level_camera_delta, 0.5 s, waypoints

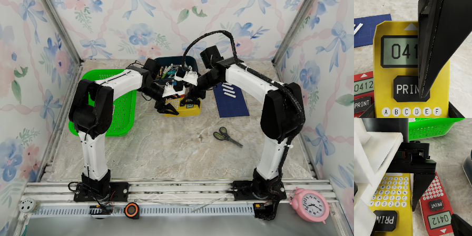R 44 672 548, -67 74 8, 13 1 99, 88. L 10 712 513, 77 62 -15, -16 -3 -99, 71. Camera 842, 1 84 53, 100 -1 0

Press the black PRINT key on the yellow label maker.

R510541506500501491501 L501492502501500499489
